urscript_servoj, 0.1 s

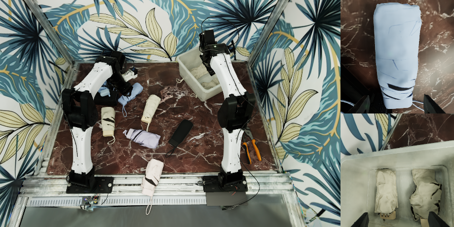R joints 11 126 129 -61 25 69, 543 -273 202, 53 -32 -79, -81 -48 -34, 70. L joints -13 132 119 -69 4 28, 470 186 71, 11 -10 -99, -66 -75 0, 64. Camera -98 -43 881, 47 -2 -88, -1 -100 1
servoj([0.1870, 2.2039, 2.2508, -1.0714, 0.4372, 1.2045]) # right
rq_move(66) # right
servoj([-0.2256, 2.3075, 2.0737, -1.1957, 0.0739, 0.4856]) # left
rq_move(82) # left

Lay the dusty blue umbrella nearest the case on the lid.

rq_move(67) # right
servoj([-0.2506, 2.4181, 2.1267, -1.1134, 0.0825, 0.4604]) # left
rq_move(83) # left
